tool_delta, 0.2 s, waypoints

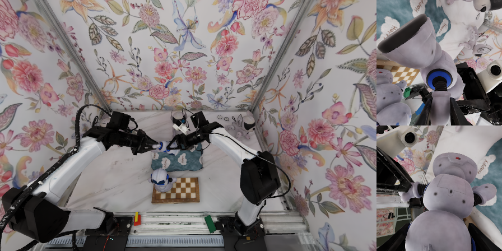R -75 590 350, -87 46 -16, 36 83 43, 78. L -162 563 348, 74 64 18, 44 -67 60, 25. Camera 796, 0 77 64, 100 0 0

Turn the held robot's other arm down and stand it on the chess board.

R500500500500500500459 L499494500499498545490
